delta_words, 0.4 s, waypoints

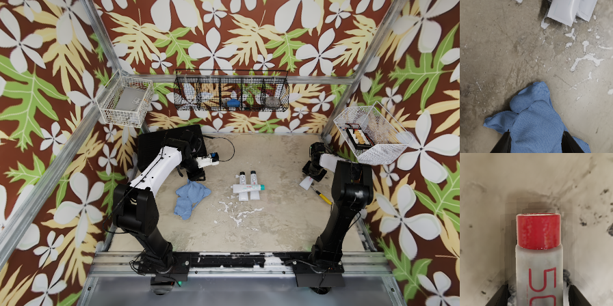R 453 871 544, 23 95 23, 73 -1 -69, 49. L -121 723 451, 32 94 11, 35 -1 -94, 43. Camera 886, 1 78 63, 100 -1 0

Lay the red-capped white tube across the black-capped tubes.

R near 1 ccw 1 close 12 L down 1 tipaway 0 close 1
